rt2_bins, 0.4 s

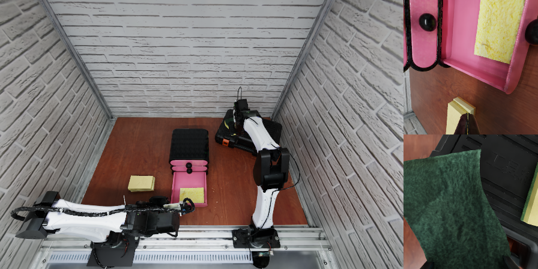R 496 -261 164, 46 -4 -89, 6 -99 8, 53. L 127 85 132, 70 -15 -69, -71 -12 -69, 0. Camera -116 -56 882, 63 -1 -78, 0 -100 1

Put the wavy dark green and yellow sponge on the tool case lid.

0 186 124 105 129 113 93 139 106 104 68 142 126 109 255
